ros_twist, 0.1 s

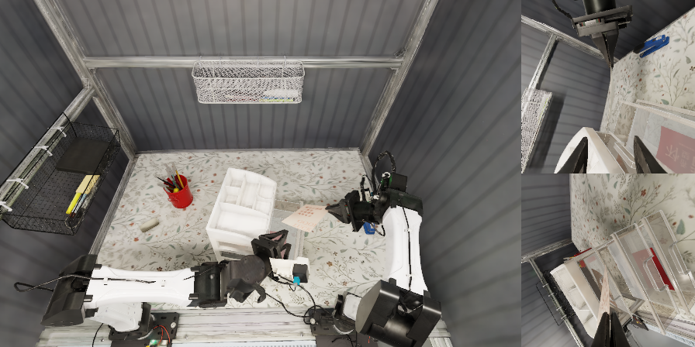R 266 -273 236, 45 67 -60, -56 -31 -77, 0. L 156 -123 267, 72 -66 -23, -45 -19 -87, 43. Camera -118 -56 886, 63 -1 -77, -2 -100 -1

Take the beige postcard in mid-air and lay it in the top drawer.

right_twist: {linear: {x: 0.001, y: 0.001, z: 0.005}, angular: {x: 0.00, y: 0.00, z: 0.00}}
right_gripper: {position: 0.000}
left_twist: {linear: {x: 0.000, y: 0.000, z: 0.000}, angular: {x: 0.00, y: 0.00, z: 0.00}}
left_gripper: {position: 0.044}
